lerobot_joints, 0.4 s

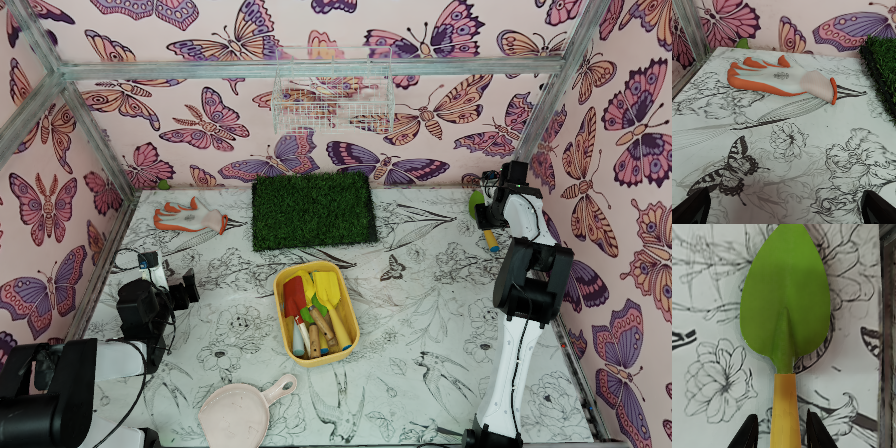R joints -16 141 122 -43 -1 -19, 569 -463 52, 46 -11 -88, 2 -99 14, 28. L joints 4 88 21 46 -1 -1, 386 334 95, 93 9 -36, 10 -99 3, 90. Camera -107 -40 888, 63 -1 -78, -2 -100 0
{"right_j1.pos": -16.2, "right_j2.pos": 140.7, "right_j3.pos": 122.3, "right_j4.pos": -43.0, "right_j5.pos": -0.9, "right_j6.pos": -18.8, "right_grip.pos": 31, "left_j1.pos": 4.0, "left_j2.pos": 87.6, "left_j3.pos": 20.8, "left_j4.pos": 45.9, "left_j5.pos": -1.1, "left_j6.pos": -1.5, "left_grip.pos": 100}

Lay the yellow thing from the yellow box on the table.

{"right_j1.pos": -7.5, "right_j2.pos": 122.4, "right_j3.pos": 108.7, "right_j4.pos": -48.8, "right_j5.pos": 0.3, "right_j6.pos": -15.1, "right_grip.pos": 31, "left_j1.pos": 4.0, "left_j2.pos": 87.6, "left_j3.pos": 20.8, "left_j4.pos": 45.9, "left_j5.pos": -1.1, "left_j6.pos": -1.5, "left_grip.pos": 100}
